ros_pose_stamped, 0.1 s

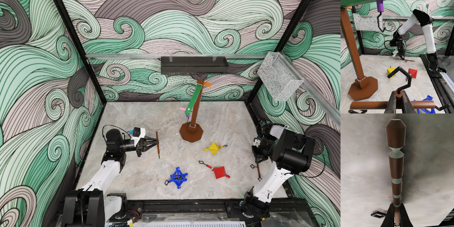R 240 -444 14, -26 1 -97, -19 -98 4, 8. L 233 133 250, 13 -99 0, -99 -13 -1, 10. Camera -135 75 876, 65 -1 -76, -1 -100 1
right_pose: {position: {x: 0.2397, y: -0.4438, z: 0.0142}, orientation: {x: 0.986, y: -0.099, z: -0.131, w: 0.006}}
right_gripper: {position: 0.0078}
left_pose: {position: {x: 0.2334, y: 0.1330, z: 0.2501}, orientation: {x: 0.531, y: -0.468, z: 0.533, w: 0.463}}
left_gripper: {position: 0.0102}

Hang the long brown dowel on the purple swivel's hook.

right_pose: {position: {x: 0.2370, y: -0.4451, z: 0.0131}, orientation: {x: 0.985, y: -0.098, z: -0.138, w: 0.014}}
right_gripper: {position: 0.0303}
left_pose: {position: {x: 0.2334, y: 0.1330, z: 0.2502}, orientation: {x: 0.531, y: -0.468, z: 0.533, w: 0.463}}
left_gripper: {position: 0.0000}
